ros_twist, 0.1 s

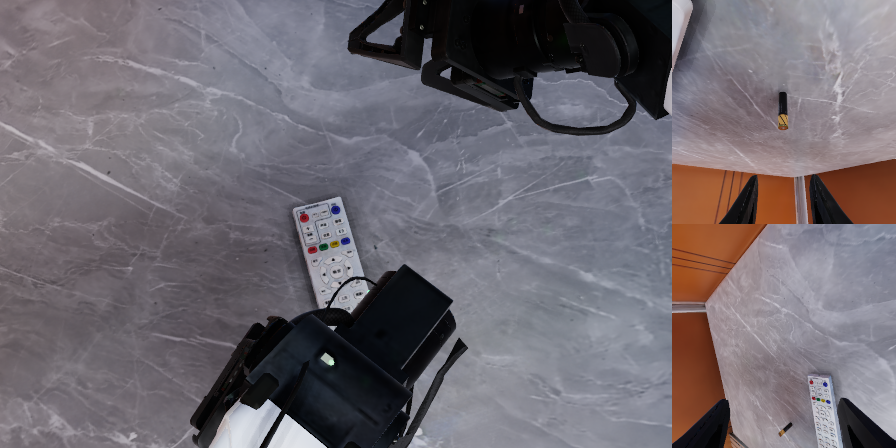R 450 -157 182, 42 59 -69, -21 -68 -70, 75. L 263 47 103, 38 34 -86, -65 76 1, 39. Camera 150 -3 768, 30 -10 -95, -32 -95 0

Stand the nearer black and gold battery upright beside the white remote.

finished: true
